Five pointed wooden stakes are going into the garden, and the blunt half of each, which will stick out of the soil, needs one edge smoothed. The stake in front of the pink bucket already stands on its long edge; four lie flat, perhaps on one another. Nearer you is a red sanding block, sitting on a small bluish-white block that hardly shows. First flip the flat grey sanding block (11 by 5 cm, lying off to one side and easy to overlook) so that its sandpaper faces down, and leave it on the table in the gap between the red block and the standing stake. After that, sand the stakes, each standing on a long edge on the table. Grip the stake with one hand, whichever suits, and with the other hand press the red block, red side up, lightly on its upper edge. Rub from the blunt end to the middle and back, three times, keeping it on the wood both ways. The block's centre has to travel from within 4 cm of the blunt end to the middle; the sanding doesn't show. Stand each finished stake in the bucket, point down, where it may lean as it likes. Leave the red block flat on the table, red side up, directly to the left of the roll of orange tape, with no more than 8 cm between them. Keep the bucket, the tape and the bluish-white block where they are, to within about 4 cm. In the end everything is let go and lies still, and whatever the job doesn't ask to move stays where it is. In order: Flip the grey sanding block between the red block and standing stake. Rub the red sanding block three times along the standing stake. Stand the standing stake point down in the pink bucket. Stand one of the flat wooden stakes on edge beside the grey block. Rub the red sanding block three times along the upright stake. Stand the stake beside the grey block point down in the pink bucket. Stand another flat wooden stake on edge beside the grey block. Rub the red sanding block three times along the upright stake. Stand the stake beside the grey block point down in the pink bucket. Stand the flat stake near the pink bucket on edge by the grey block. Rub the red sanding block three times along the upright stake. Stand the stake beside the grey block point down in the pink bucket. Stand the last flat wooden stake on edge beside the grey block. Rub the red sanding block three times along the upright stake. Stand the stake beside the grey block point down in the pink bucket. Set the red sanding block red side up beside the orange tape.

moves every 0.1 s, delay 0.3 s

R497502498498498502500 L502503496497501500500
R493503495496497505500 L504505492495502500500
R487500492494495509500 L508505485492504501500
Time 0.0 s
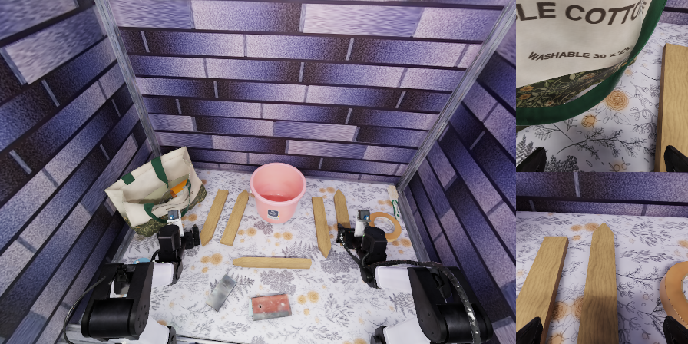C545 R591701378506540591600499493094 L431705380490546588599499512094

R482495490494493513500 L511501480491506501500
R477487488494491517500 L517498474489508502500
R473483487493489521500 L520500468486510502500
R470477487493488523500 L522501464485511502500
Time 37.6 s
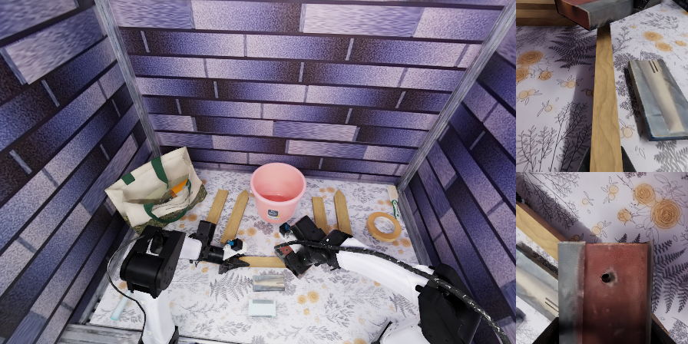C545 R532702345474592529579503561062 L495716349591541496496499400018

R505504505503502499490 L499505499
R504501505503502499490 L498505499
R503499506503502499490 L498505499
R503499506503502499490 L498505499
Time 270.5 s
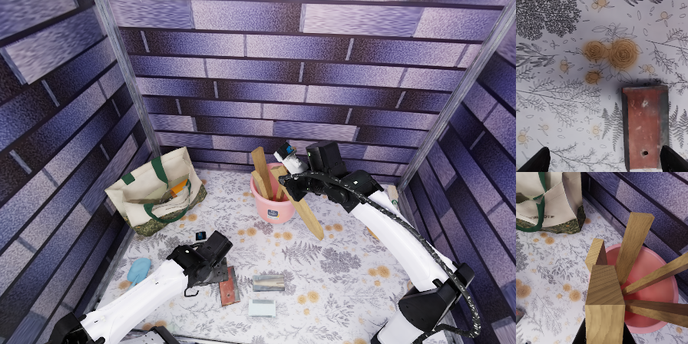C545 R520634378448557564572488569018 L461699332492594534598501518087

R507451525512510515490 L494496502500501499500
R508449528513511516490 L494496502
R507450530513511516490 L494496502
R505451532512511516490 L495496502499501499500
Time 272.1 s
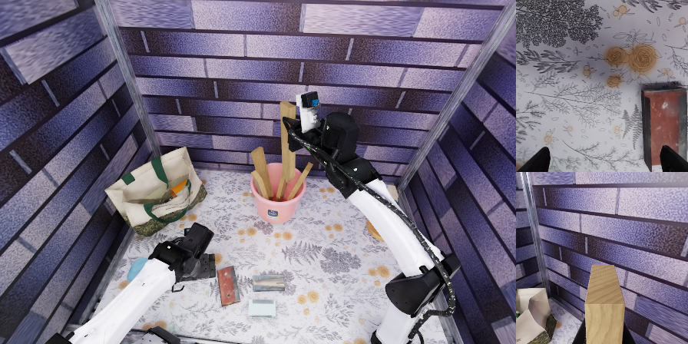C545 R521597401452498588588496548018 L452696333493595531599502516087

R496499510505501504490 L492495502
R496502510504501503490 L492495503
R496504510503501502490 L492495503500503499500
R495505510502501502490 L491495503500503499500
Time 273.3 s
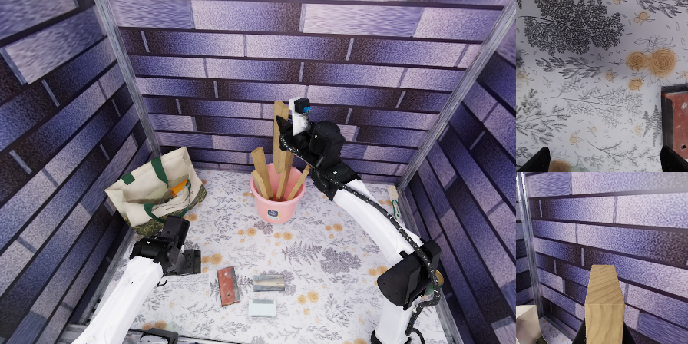C545 R518603408454488588589497546018 L442692335496596528599501513087

R512487476516500509490 L495499504
R511488477516500509490 L495500503499502499500
R510494478515500508490 L495500504
R510502478513500507490 L495500504
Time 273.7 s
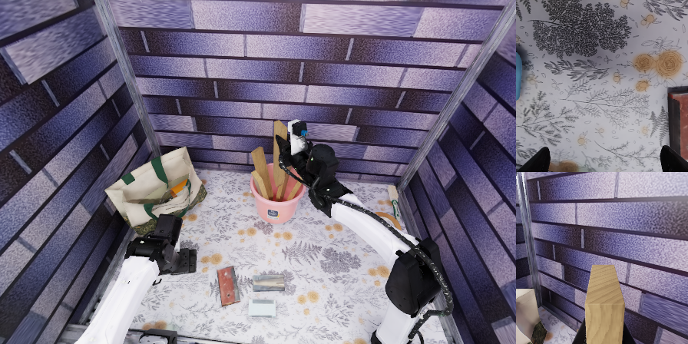C545 R519618406454487588589496546018 L439692335496596528599501512087

R509508480512500506490 L494501504500502499500
R508509480512500506490 L494501504
R508505481511500506490 L494501504
R507506483511500506490 L494501504500502499500
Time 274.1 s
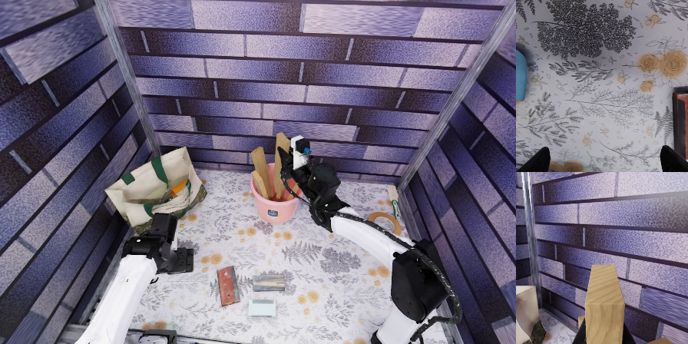C545 R521627402454480587589496546018 L437692335496596527599501511087

R507509485511500506490 L494500505
R506508488509500505490 L495500505500502499500
R503518491507500504490 L494500505
R502525493506500503490 L493500505499502498500
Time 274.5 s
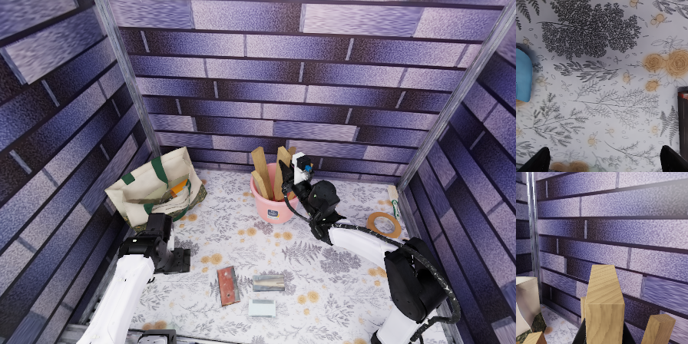C545 R522636398454476586589496546018 L434692335496596527599501510087

R501519495505500502490 L494500504
R501520495505501502490 L494500505
R501514494506501502490 L495501504
R501511494506500503490 L495501504
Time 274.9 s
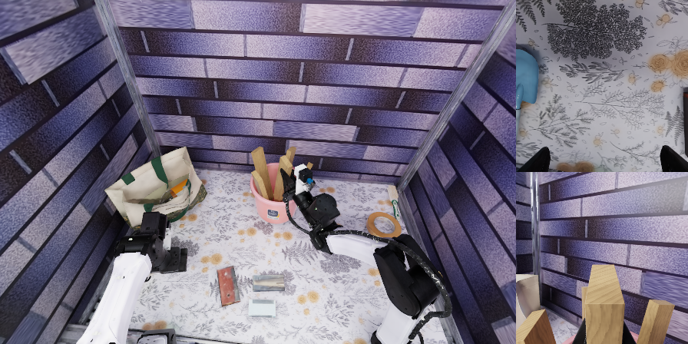C545 R524644396455472585589496546018 L432691336497597526600501509087

R501513494504500502490 L495501504
R501511494504500502490 L495500505500502499500
R501510493504500501490 L495500505
R501508495504500501490 L497500505
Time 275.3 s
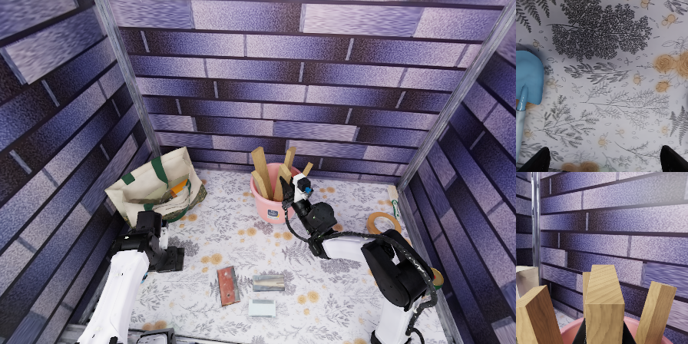C545 R524651395455471584589495545018 L430692336497597525600501509088

R500507496503500501490 L498501504
R500506496 L497501504
R500508495 L496501504
R500508496 L497500504
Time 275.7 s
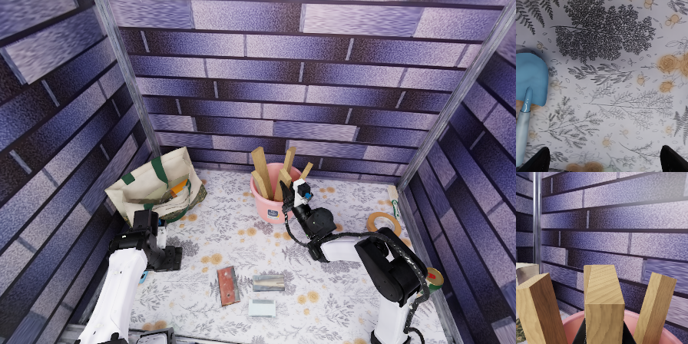C545 R524655394455469584589494545018 L428691337497597525600501507088

R499509497501500499490 L498500504500499498500
R499509497 L498500505
R499508497 L499501504
R499507498 L500501503
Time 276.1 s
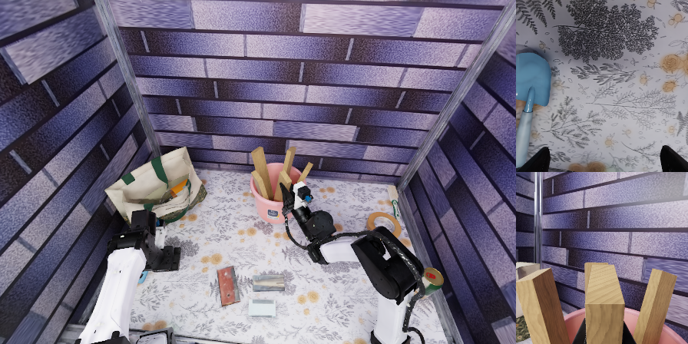C545 R524657393455468583589494546018 L427691336497597524600501507088

R499504498 L500501503
R499503498 L500501503
R499503498 L500501503
R499503498 L500500504
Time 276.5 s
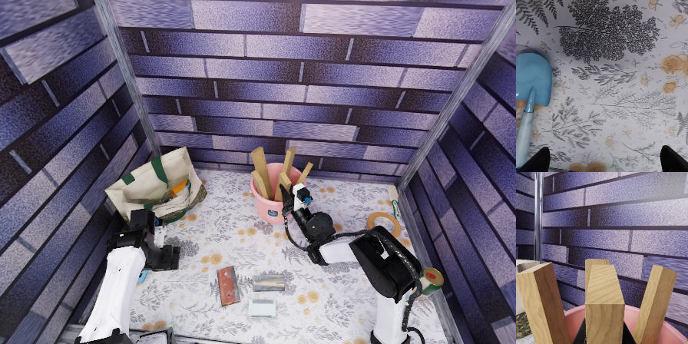C545 R524658393455468583589493545018 L427691337497597524600501508088

R500503499 L500500503
R500502500 L500499503
L500499502
hold
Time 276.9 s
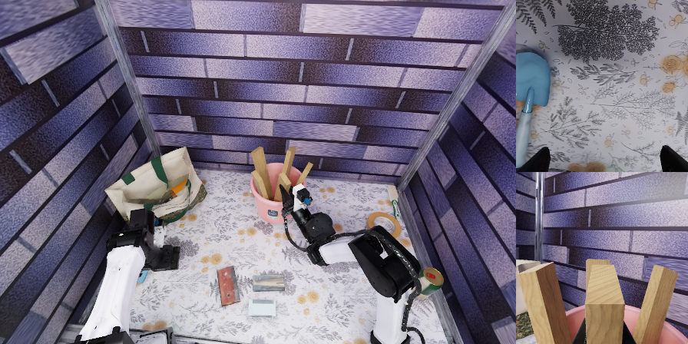C545 R524659392455467583589493546018 L427692337499597523600500508088

hold
hold
hold
hold
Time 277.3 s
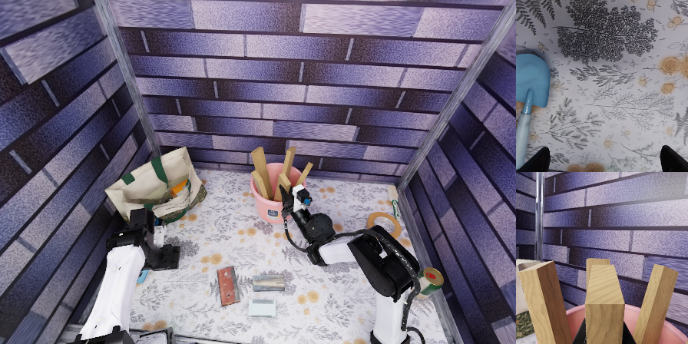C545 R524659392455467583589493546018 L427692337499597524600499508088

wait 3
R500500500499500500514
hold
R500501500499500500529
R500501500499500500518
R500500499499500500531
R501500498500500500523
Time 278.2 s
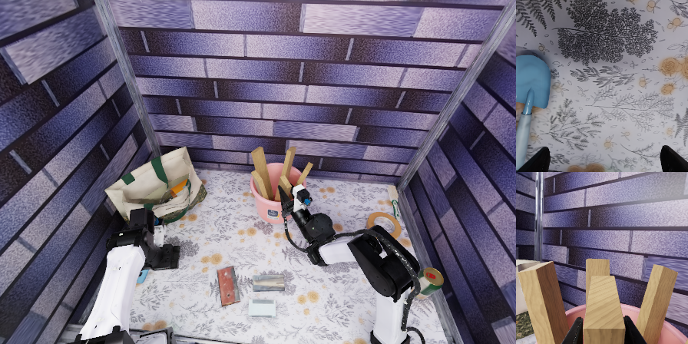C545 R524659392455467583589493545034 L427691338499597524600499508088

R504498492500500500512
R508497486
R514495477499501500500
R518487470
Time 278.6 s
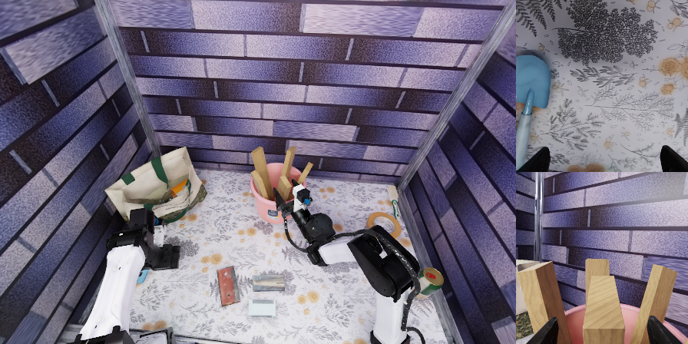C545 R524659392455467583589493545069 L427691338499597524600499508088

R518488465498502500500
R516494465495503498500
R508506467489505495500
R502517471483506492500
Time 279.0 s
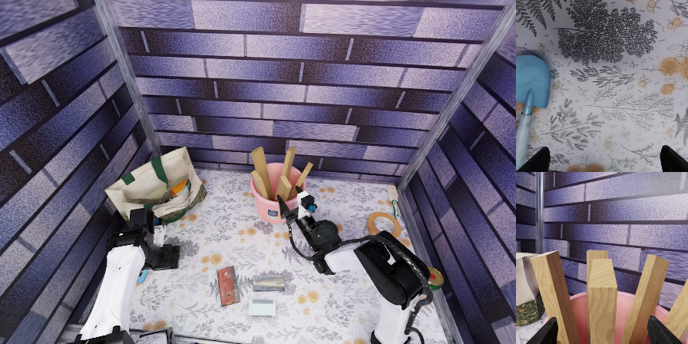C545 R528660385455471585589494545069 L427691338499597524600499508088

R492529475477507489500
R487537477473508487500
R482542478471508486507
R481543478470509486507
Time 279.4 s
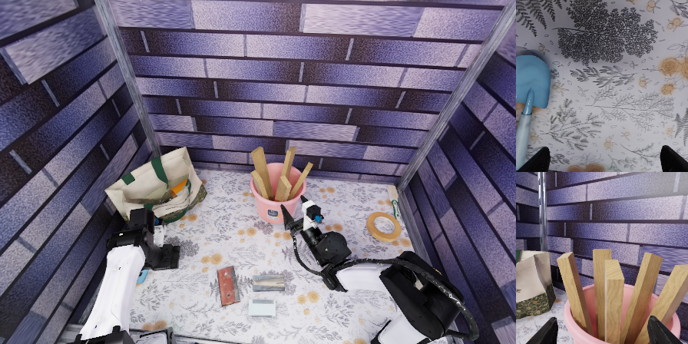C545 R528658373457478587590496544069 L427691338499597524600499508088

R480537479472509487506
R482532478473509489500
R493525486480508491500
R494525485480508492500
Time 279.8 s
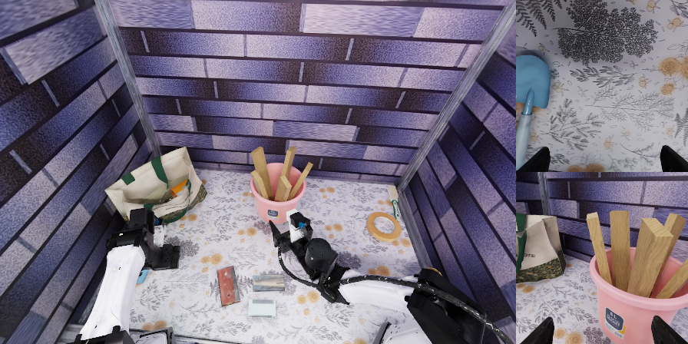C545 R519667363458505591591496542076 L427691338499597524600499508088

R490527482479508492500
R490520485483506494500
R487525482481506493505
R489531481479507491505
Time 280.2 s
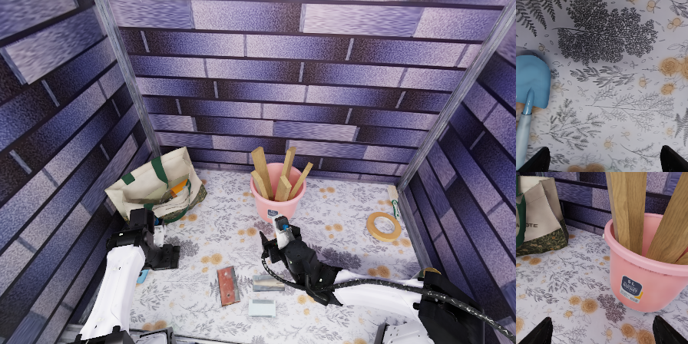C545 R512673357463526589592497539077 L427691338499597524600499508088

R491525484482506492500
R488526480481505492500
R489529479479506491500
R490523483483506492500
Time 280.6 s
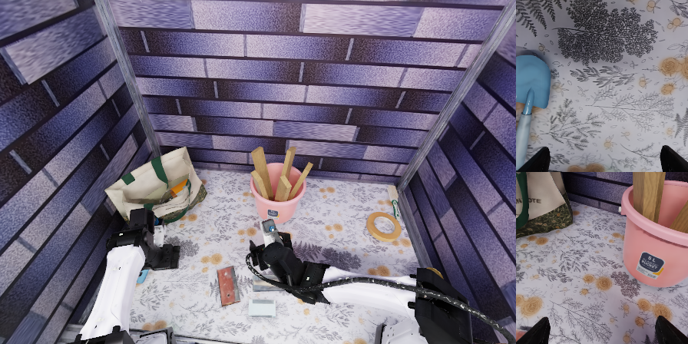C545 R504678352467543584593500537082 L427691338499597524600499508088

R489527479481505492505
R489530477479505491505
R490525480482504492500
R488529477480504491500
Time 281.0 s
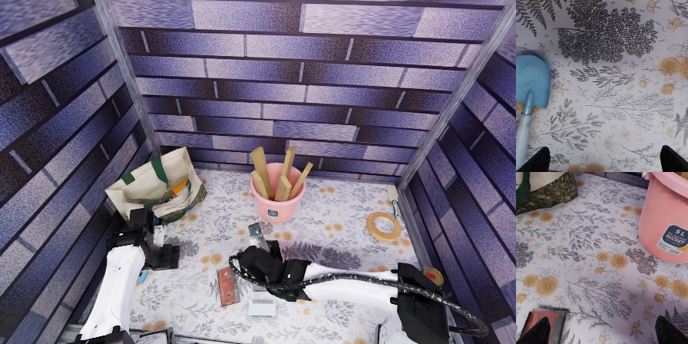C545 R498684347472558577594500534083 L427691338499597524600499508088

R489531475479505490500
R489527478481504492500
R489530475480504491505
R490531474479504490505
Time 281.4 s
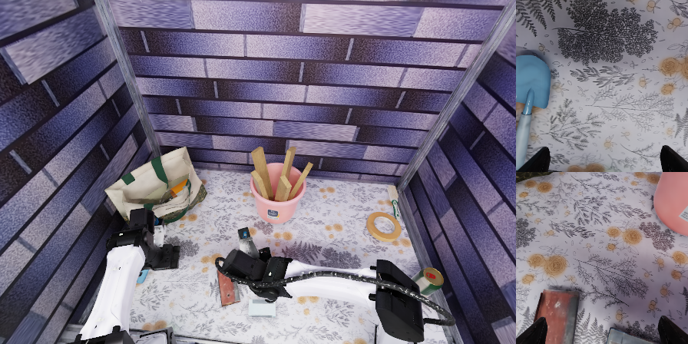C545 R491691342478571567595501531086 L427691338499597524600499508088

R489525479482504492500
R490529479483503492500
R491530479484503491500
R489528483486503493500
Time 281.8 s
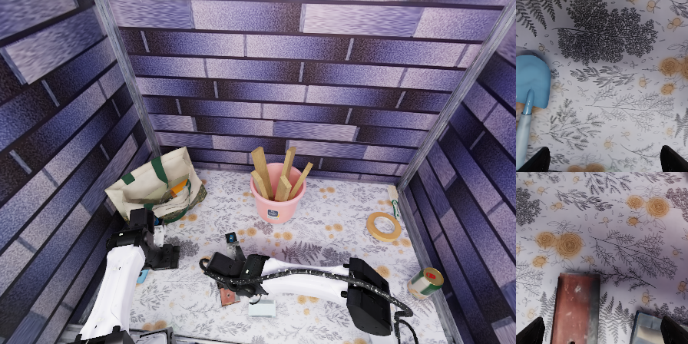C545 R482698337482582555596502528090 L427691338499597524600499508088

R491526485488502494500
R500520489491502494500
R503513494495502495500
R505507495497501496500
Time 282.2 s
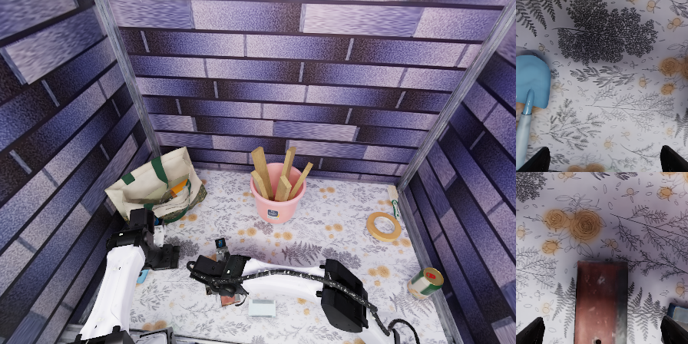C545 R475706333486589544596502527090 L427691338499597524600499508088

R506505496497501496500
R506504496497501496500
R506504496497501496500
R506505497498501496500
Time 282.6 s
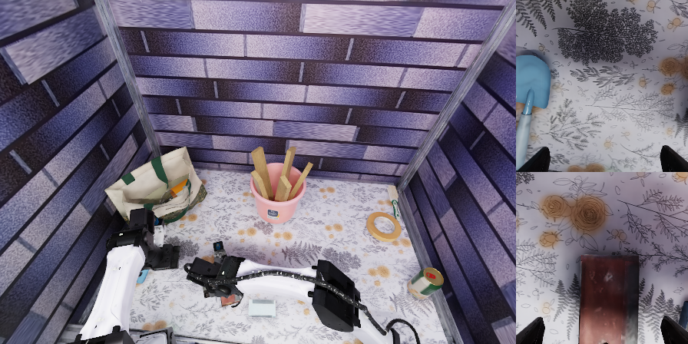C545 R474709332487590541597502526090 L427691338499597524600499508088

R506505497498501496500
R505506497498501497500
R502505498
R500507499499500500500
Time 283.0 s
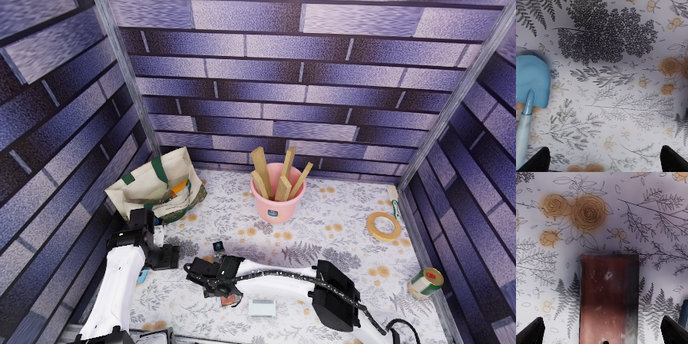C545 R474709332488591540597501526090 L427691338499597524600499508088

R498510500500500501500
R498514500
R500518500
R501519500
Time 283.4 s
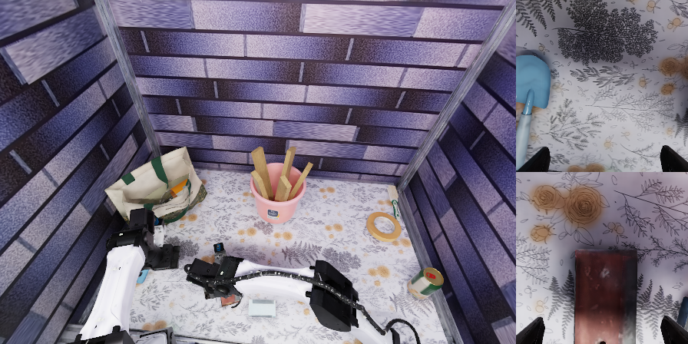C545 R475711331490592539597500525090 L427691338499597524600499508088

R501517500
R501515500
R502514499
R503513499
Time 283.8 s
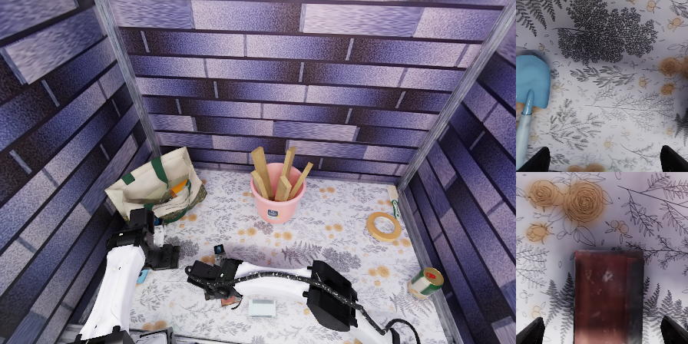C545 R474714331489591539597500525090 L427691338499597524600499508088

R503511499500500499500
R504510499
R503508499
R503508499
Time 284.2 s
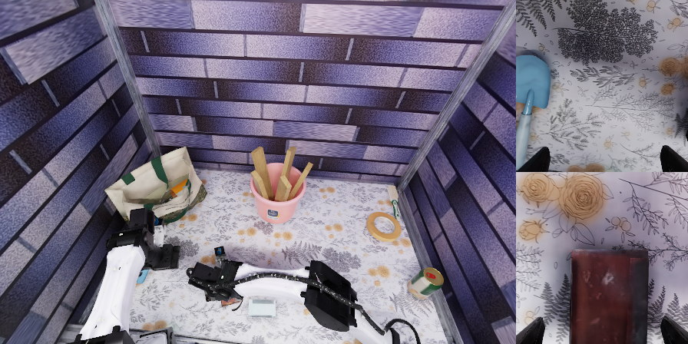C545 R475717331489591539597501525090 L427691338499597524600499508088

R503506499
R503506499
R503506499
R503506499
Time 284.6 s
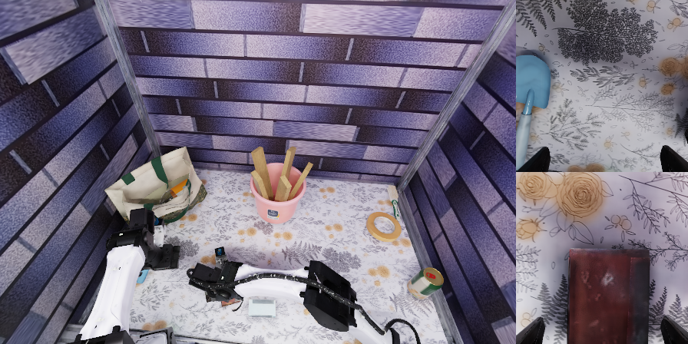C545 R475717331489591539597501525090 L427691338499597524600499508088

R503505499
R501503500
hold
hold
